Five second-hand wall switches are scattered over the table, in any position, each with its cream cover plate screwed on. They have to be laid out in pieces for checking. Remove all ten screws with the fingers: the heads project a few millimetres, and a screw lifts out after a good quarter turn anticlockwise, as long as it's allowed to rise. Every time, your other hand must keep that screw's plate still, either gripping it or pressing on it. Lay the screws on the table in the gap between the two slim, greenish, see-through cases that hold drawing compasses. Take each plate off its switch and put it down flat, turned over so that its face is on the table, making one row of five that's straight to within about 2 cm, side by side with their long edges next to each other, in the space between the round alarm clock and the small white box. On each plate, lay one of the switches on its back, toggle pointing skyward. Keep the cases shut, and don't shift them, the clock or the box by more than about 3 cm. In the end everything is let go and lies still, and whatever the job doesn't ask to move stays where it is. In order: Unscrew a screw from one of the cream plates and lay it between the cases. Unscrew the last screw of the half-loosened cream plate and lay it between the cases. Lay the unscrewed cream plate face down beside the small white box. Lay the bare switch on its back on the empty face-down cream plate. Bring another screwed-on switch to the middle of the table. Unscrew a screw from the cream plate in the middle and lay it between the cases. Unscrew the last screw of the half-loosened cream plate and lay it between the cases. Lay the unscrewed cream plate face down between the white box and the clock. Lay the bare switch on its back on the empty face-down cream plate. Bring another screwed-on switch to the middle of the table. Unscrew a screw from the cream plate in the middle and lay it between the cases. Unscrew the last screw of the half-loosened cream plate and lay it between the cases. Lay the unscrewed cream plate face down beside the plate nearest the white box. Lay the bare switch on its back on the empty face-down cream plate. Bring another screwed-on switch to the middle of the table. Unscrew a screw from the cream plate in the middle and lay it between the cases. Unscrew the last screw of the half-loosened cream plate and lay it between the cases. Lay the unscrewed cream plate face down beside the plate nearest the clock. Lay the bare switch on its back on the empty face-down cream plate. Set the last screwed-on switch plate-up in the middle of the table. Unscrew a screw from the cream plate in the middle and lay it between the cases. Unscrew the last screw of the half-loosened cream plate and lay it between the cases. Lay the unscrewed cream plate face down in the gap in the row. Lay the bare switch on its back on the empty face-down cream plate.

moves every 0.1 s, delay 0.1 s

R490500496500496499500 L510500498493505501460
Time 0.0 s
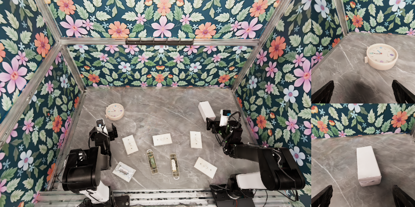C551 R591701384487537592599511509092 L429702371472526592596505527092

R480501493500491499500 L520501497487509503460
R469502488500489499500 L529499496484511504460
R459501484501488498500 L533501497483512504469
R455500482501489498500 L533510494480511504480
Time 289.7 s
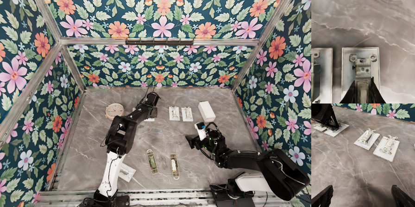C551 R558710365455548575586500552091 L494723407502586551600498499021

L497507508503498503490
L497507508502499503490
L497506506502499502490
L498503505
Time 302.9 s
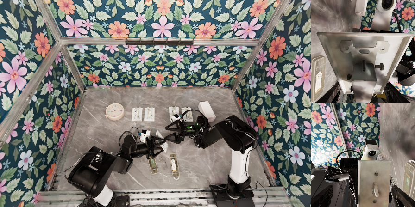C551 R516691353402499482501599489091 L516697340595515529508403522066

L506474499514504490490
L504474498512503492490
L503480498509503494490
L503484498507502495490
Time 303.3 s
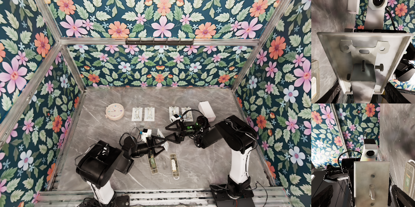C551 R516691353402499482501599489091 L517694340596508528504401516066

L503486498507502496490
L502488499506502497490
L501491499504501498490
L501494500503501498490
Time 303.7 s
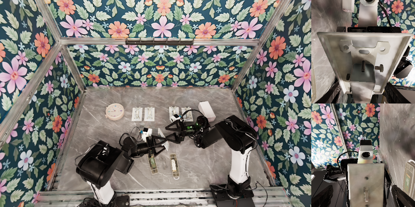C551 R516691353402499482501599489091 L518691340596505527501401513066

L501496501
L500498501
hold
hold
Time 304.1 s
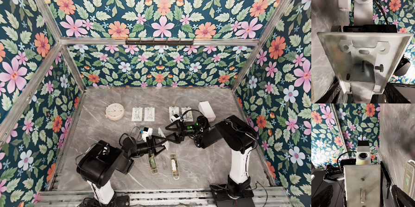C551 R516691353402499482501599489091 L518690339596502526500400510066

L500501502
L500501502
hold
hold
hold
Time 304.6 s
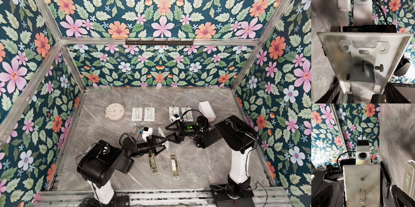C551 R516691353402499482501599489091 L518690340596502526500400510066

R495501500
R490502501501500500500
R486503500
R485505499501500500500
R487506499
R489505500
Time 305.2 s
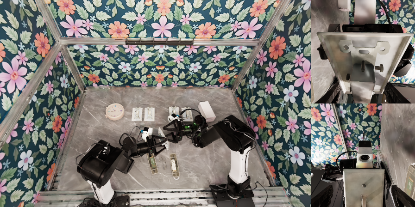C551 R513691352402499481501600492091 L518690340596502526500400510066

R489504501500501499500
R489504501
R492503500
R495503498
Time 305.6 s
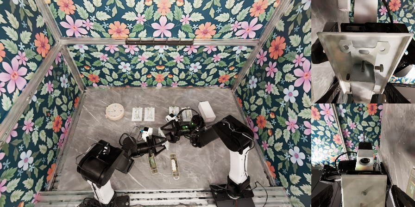C551 R510691352402499480501600493091 L518690340596502526500400510066

R498503499
R498502499
R499501499
hold
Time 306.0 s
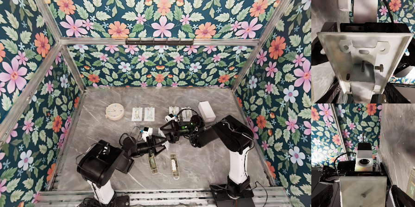C551 R509691352402500480501600492091 L518690340596503526500401510066

R499501499
R499501499
R499501499
hold
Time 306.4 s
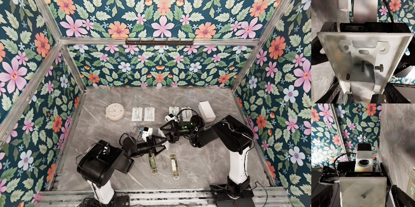C551 R509691352402500481501600492091 L518690340596503526500401510066

R500501499500501500483
R500501499500500500483
R500500499500500500460
R500499499500500500460
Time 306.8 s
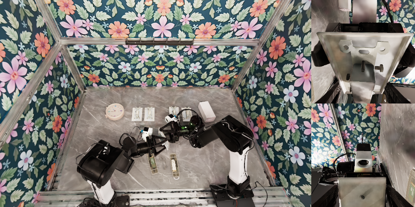C551 R509691352402500482501600492071 L518690340596503526500401510066

R500499499500500500460
R500499499501500500460
R500499499500500500460
hold
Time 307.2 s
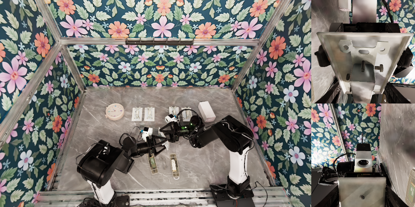C551 R509691352402500482501600492066 L518690340596503526500401510066

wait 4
L499500500500500500514
L499500499
L498500499500500500520
R501498501 L498500499500500500508
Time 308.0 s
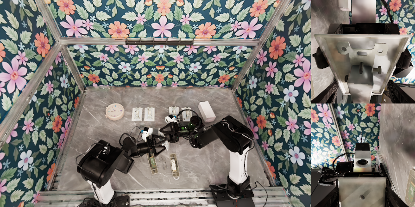C551 R509692351402500481502600491066 L518690340597503526500401510082

R507498503 L490500497
R514498504 L483500495
R517500505508500498490 L477501493503499504500
R518500506514499494490 L476499490506499508500
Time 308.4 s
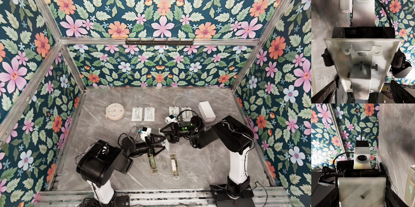C551 R511693352402501483503600491066 L514691340596504528501401512086

R513504506520498491490 L478500492510499513500
R509512505521496487490 L479508494511498518500
R504521507520495485490 L479520497510497522500
R503527508519495483490 L480527500509497524500
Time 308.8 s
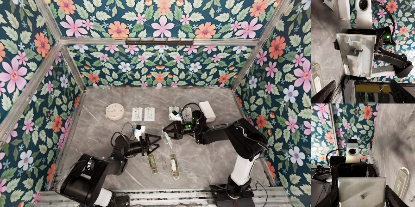C551 R514691354402512483510599511066 L509687340594509532510401498086

R503528507519496482490 L480528503509496524506
R503527506519496481490 L480526506510495524506
R502524506519495481490 L479523507512495524500
R500521505520493482490 L479521508513495525500
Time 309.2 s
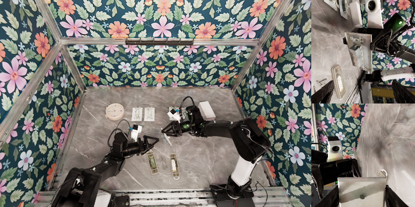C551 R514697357406531484525592531066 L504692341589524537531406488091

R498520504520492482490 L479519509514495525500
R498521504519491481490 L479518510514494524500
R499523505517491481490 L478518511514494524500
R499526506516491480490 L478516512515494524500
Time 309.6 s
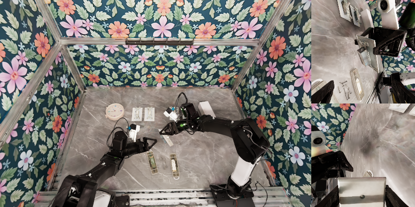C551 R512700359414549487536577553066 L499697343581538545551417478091

R500530506515490479490 L479513513516494524500
R500531505514490479490 L479511513517494524500
R500529505514489479490 L480510513517495524500
R500528506514488480490 L480510513516495524500
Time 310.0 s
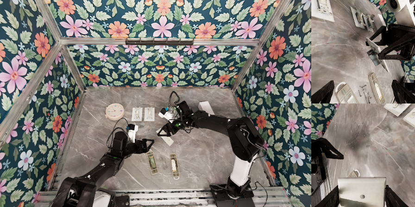C551 R511705361426566490542558570066 L493701347568547556569434472091

R500527506513488480490 L481511512516495524500
R501527506513487480490 L480512511516495524500
R502528505512487479490 L480514510516495524500
R502527505512486479490 L479516510515494524500
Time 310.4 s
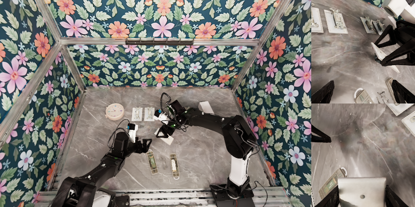C551 R509710363439579494541537584066 L488703351555551566583455466091

R503528505511486479490 L479516510515494524500
R504528504511485480490 L479512512516494524500
R505528503510485480490 L481508511517494524500
R505528503510485479490 L482506511518494524500
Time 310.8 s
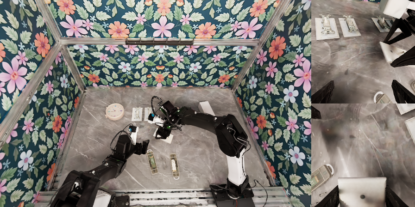C551 R508715364457590500530515594066 L483709354538553576592482466091

R505526503508486481490 L487502508514496517500
R505524502506488484490 L489499505510497511500
R507523501504490486490 L493495503507498505500
R507519500501494490490 L495496500504499503500
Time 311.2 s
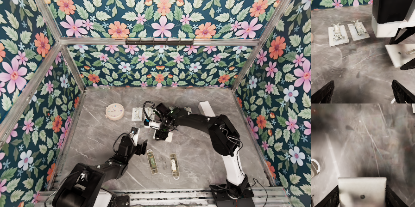C551 R508720365470595504518501598066 L481710357530549582595498467091

R505518500499497493490 L496500498
R504518499498499495490 L497502497
R502519499497500496490 L497501497
R502519499497501497490 L499499499
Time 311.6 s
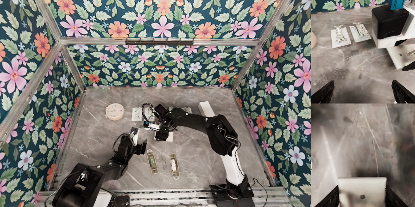C551 R509721366473596505515499599066 L480710356528548583595499468091

R501517498497501497490 L500498500
R501515498497501498490 L500497500
R501515498497501498490 L501498500
R501515497496501498490
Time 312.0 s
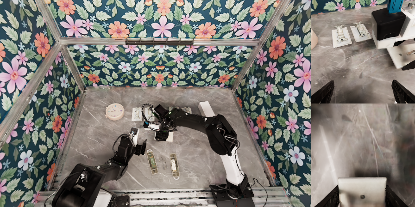C551 R509722366474596506515498599066 L480710356528548583595500468091

R502515497496501497490
R502513497497501498490
R501507498
R500503498
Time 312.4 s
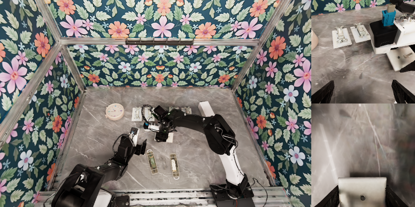C551 R509725366475597504515499599066 L480709356528548583595500468091

R500503498
R500503498
R500503499
R500503498
R500503498
R500503498
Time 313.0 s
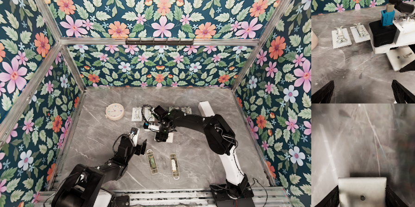C551 R509725366475597504515500599066 L480709356528548583595500468091

R500503499
R500503499
R500503499
R500502498499499499514
R500501498
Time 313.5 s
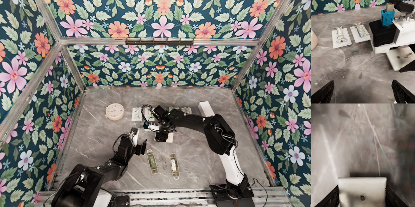C551 R509725366475597504516500599066 L480710356528548583595500468091

R501500499499499499520
R500493500500500501509
R500480502501500501505
R500471502
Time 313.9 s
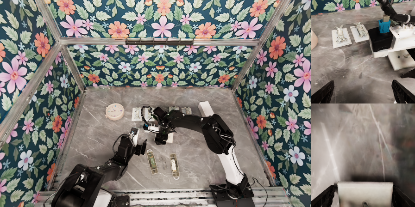C551 R509727365477597502515502599086 L480710356528548583595500468091

R500465503
R499462504
R500464503
R500467502502500502500
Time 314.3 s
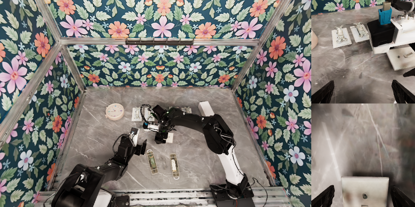C551 R509723365478598500515503599087 L480710356528548583595500468091

R506464502502504500500
R511460502502507497500
R523461502502513493500
R534463502502518489500
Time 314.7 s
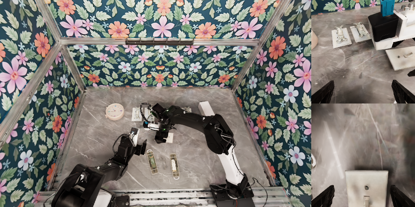C551 R510721364481598499519505598087 L480710356528548583595500468091

R539472502503520487500
R538479503503521487500
R528485505504515491460
R520489506505510495460
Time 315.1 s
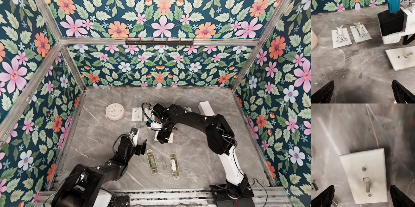C551 R517719363493600499535504594077 L480710356528548583595500468091

R514488506504526498460 L507500504501500499500
R510485506503544500475 L514501507503500498500
R507482508503556501484 L526499514504500497500
R506481508503560502500 L533494521507499496500
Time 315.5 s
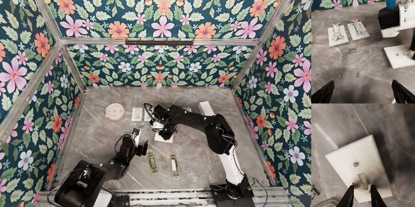C551 R520721362497600498558503581025 L483713356529550581594500466091

R506481508503553501500 L532487524509498495500
R507481508503552501500 L527488524509497494500
R507481507503549501500 L520490521508496495500
R507481507503545501500 L518492519507496495500
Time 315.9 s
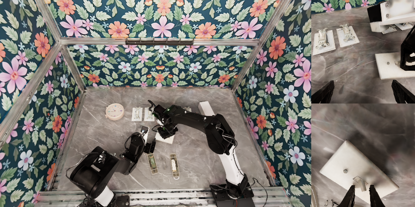C551 R520721362497600498593503537023 L494714362531546583594500465091

R507481507504536501500 L514492515506497496500
R507481507504537501500 L510494514506497496500
R507481507504537501500 L506496513505497496500
R507481507504536501500 L505498512504498497500
